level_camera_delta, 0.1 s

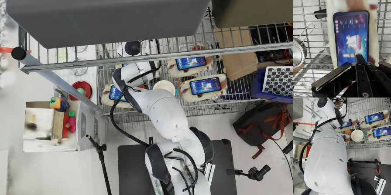R -61 1200 399, 0 99 11, 10 11 -99, 1. Camera 1311, 0 98 19, 100 0 0

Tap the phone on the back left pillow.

R499534525499494502499
